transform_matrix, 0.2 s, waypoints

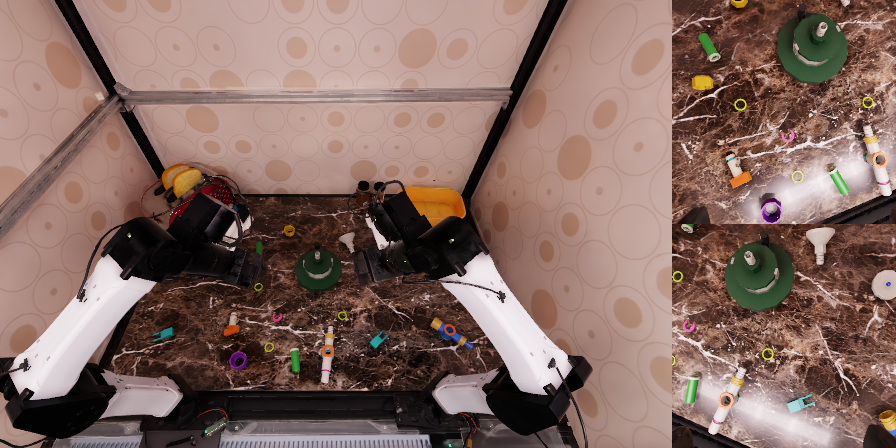R 229 -149 315, 44 23 -86, 33 -94 -8, 89. L 226 140 316, 44 -24 -87, -36 -93 8, 89. Camera -131 -52 878, 64 -1 -77, -1 -100 1
right matrix: 0.831 0.335 0.445 0.229 0.253 -0.939 0.233 -0.149 0.495 -0.082 -0.865 0.315; gripper: 0.089
left matrix: 0.823 -0.360 0.439 0.226 -0.278 -0.930 -0.242 0.140 0.495 0.077 -0.865 0.316; gripper: 0.089

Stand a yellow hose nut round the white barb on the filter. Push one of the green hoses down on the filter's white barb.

right matrix: 0.813 0.351 0.465 0.232 0.266 -0.934 0.241 -0.139 0.518 -0.072 -0.852 0.319
left matrix: 0.807 -0.363 0.465 0.231 -0.274 -0.929 -0.249 0.131 0.523 0.073 -0.849 0.320
